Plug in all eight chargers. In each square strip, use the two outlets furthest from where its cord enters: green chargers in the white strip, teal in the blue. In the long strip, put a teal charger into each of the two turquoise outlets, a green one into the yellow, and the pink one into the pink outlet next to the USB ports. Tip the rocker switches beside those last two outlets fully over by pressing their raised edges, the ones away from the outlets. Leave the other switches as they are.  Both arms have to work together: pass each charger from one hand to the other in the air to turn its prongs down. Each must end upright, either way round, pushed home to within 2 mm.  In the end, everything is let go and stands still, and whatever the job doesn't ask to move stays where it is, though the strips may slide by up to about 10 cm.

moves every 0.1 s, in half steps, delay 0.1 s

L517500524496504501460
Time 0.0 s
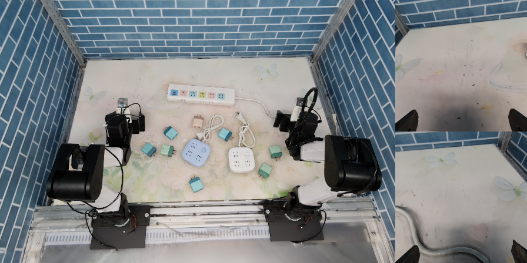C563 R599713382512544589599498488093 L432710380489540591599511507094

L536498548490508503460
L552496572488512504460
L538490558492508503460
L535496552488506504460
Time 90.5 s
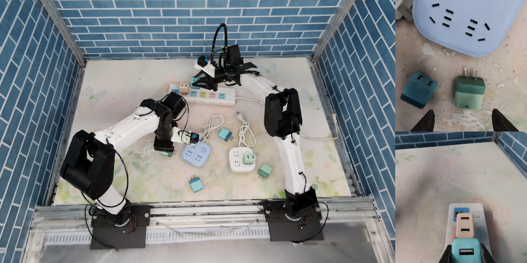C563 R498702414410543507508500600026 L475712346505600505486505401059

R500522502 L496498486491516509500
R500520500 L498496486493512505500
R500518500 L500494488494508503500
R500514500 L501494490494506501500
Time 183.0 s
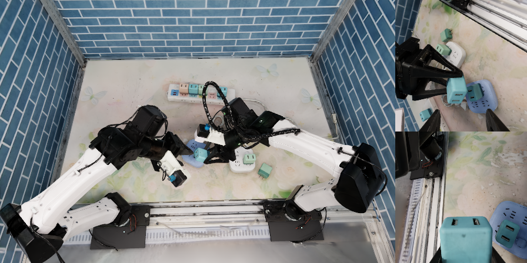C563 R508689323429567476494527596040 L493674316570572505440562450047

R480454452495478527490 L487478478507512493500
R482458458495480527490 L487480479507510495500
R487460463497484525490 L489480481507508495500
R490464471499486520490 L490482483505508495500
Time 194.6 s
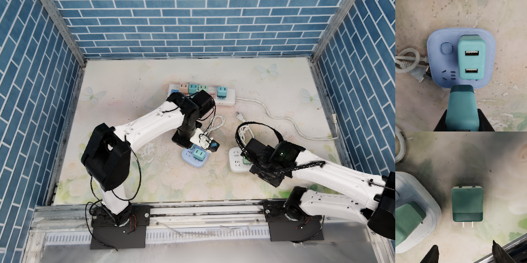C563 R563713316509598519583503445055 L494705343503600502452504413026

R519498508505500491500 L491510491495502507490
R517500506503500492500 L493502495
R513498504503500494500 L496500497
R508498501
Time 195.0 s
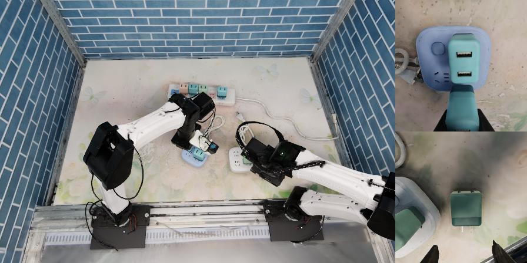C563 R564713318511597521583502445055 L492707342500600500452500412026

R506500499
R506500497
R503500496
hold
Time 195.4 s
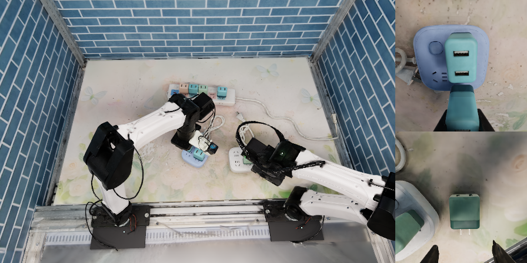C563 R565713318513597522583501445055 L492707342499600499451499413026

hold
hold
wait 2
R501520504 L510502497502500498490
R503538510 L515506494
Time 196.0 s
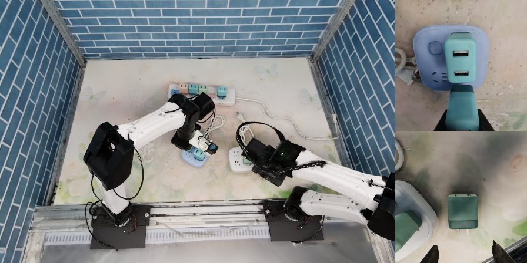C563 R565713318514597521583500445055 L492707342499600500451499413026

R502536512 L513508494503498496490
R494534517 L512510496
R486530520503498506500 L506510499504496497490
R488530520503498506500 L506506499504496497490
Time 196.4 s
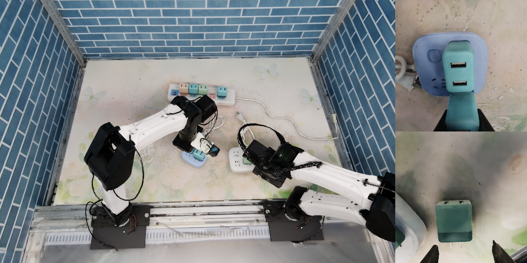C563 R568718318515597520583498444055 L494708341500600500449500414026

R488526518503498506500 L506504501
R486522518503498506500 L502502500502494498490
R488522514503496506500 L500502502502494498490
R493524511
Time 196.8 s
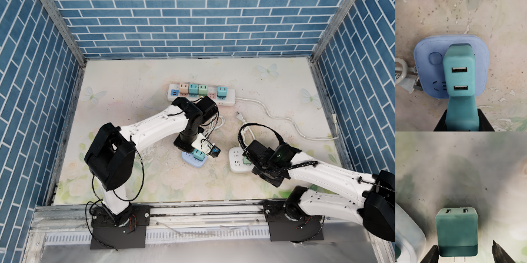C563 R568722319515597521583499444055 L494709341500600501449501414026

R491518511
R489514511
R487514512
R489512509
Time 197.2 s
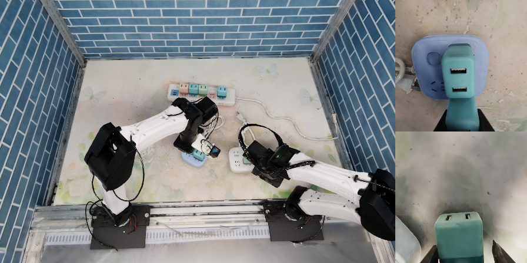C563 R568725320515597521583499445055 L494709340500600501451500413026

R489508509 L500496502
R489504508 L500496500
R491504507 L500496500
R491504505 L500496500
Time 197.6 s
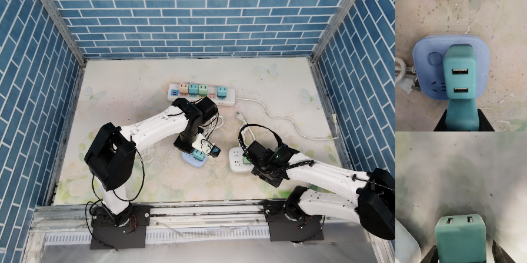C563 R568726320514597521584500445055 L494710340500600501451501413026

R491504505 L500496500
R492502503 L500496500
R494502503
R496500501
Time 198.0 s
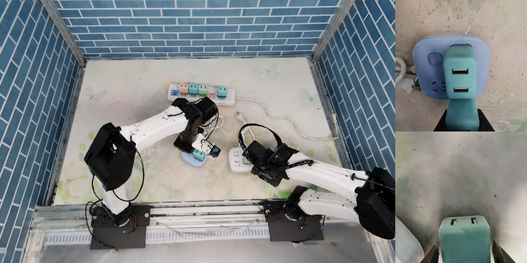C563 R567726321514597522584501445055 L494709340500600501451501413026

hold
hold
hold
hold
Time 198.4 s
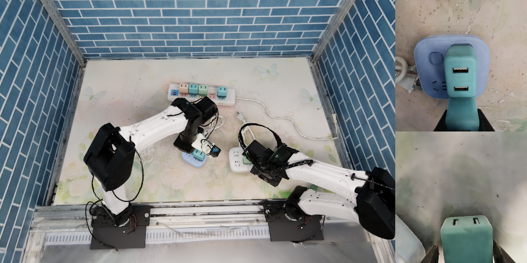C563 R567726321513597521584501445055 L494709340501600501451501413026

L500506500498502500490
L500512500496500503490
L500516498495500505490
L500522498495500505490
L500526498493502507490
L498532498493502507490
L497536496491502509490
L497536496491500509490
L493542493491500509490
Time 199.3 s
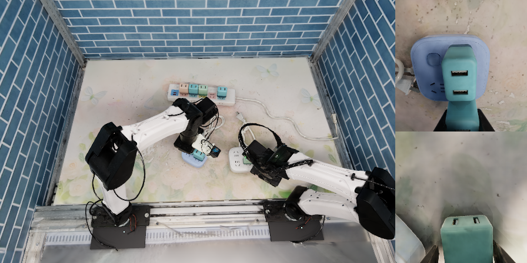C563 R567726321513597521584501445055 L494711340500600500451500413026

L488548487491500509490
L482554482487500512490
L479556481486500514490
L479552481486500514490
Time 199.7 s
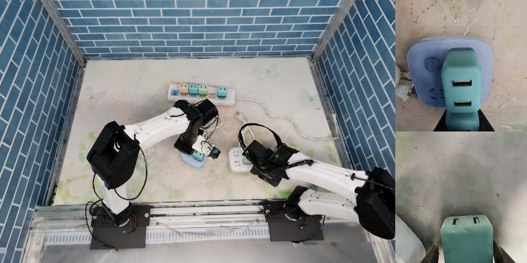C563 R567726321513597521584501445055 L494713340499600500451499413026

L479550479486502514490
L481544480486502514490
L484540482486500514490
L484540482486500514490
